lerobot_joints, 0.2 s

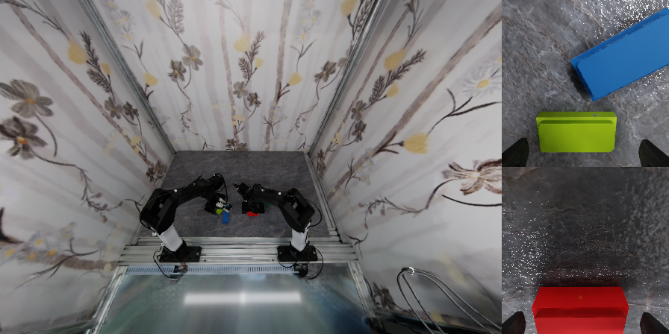R joints 45 105 67 -52 0 45, 221 -77 30, -1 -1 -100, 1 -100 1, 84. L joints -28 100 61 -50 11 87, 247 138 34, -8 -15 -99, -89 45 1, 83. Camera -127 -53 900, 63 -1 -78, -1 -100 1
{"right_j1.pos": 45.0, "right_j2.pos": 105.2, "right_j3.pos": 67.1, "right_j4.pos": -51.9, "right_j5.pos": -0.1, "right_j6.pos": 44.7, "right_grip.pos": 88, "left_j1.pos": -28.4, "left_j2.pos": 100.3, "left_j3.pos": 61.0, "left_j4.pos": -50.1, "left_j5.pos": 10.9, "left_j6.pos": 86.6, "left_grip.pos": 88}

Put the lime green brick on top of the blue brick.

{"right_j1.pos": 45.0, "right_j2.pos": 106.1, "right_j3.pos": 65.1, "right_j4.pos": -48.5, "right_j5.pos": -0.8, "right_j6.pos": 44.6, "right_grip.pos": 88, "left_j1.pos": -28.8, "left_j2.pos": 103.1, "left_j3.pos": 60.3, "left_j4.pos": -46.5, "left_j5.pos": 10.3, "left_j6.pos": 85.2, "left_grip.pos": 88}
